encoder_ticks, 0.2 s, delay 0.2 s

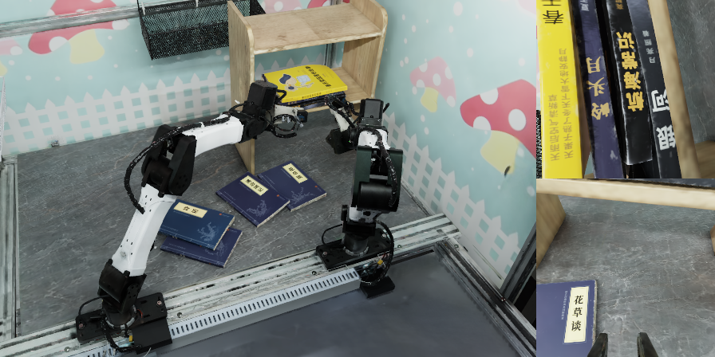R joints -30 53 31 -17 -32 -23, 287 -368 162, 83 12 -54, 14 -99 -1, 21. L joints -58 131 115 -3 -21 82, 407 -222 233, 78 -53 -32, -27 17 -95, 0. Camera -726 236 1018, 70 -28 -66, -36 -93 1
1704,2654,2403,1851,1689,1791,21,1388,3540,3351,2011,1804,2977,0

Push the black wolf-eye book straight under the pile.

1704,2654,2403,1851,1689,1791,20,1374,3371,3134,2052,1797,2983,0
